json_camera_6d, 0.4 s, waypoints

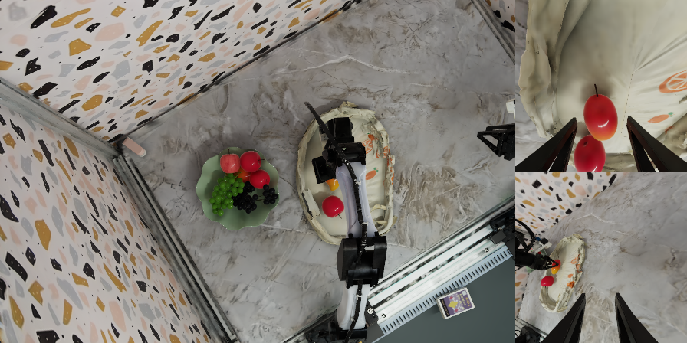R 589 -99 1283, -64 -33 69, 77 -33 55, 38. L 207 -5 1393, 0 14 99, 97 -26 4, 65. Camera 1430, 0 -13 -99
{"right": {"position": [0.589, -0.099, 1.283], "rotation": [-0.046, -0.881, -0.470, 0.766, -0.333, 0.550], "gripper": 0.038}, "left": {"position": [0.207, -0.005, 1.393], "rotation": [-0.262, -0.956, 0.135, 0.965, -0.260, 0.037], "gripper": 0.065}}

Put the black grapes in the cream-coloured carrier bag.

{"right": {"position": [0.589, -0.099, 1.283], "rotation": [-0.046, -0.882, -0.469, 0.766, -0.333, 0.550], "gripper": 0.038}, "left": {"position": [0.174, 0.011, 1.316], "rotation": [-0.151, -0.987, 0.045, 0.987, -0.149, 0.060], "gripper": 0.061}}
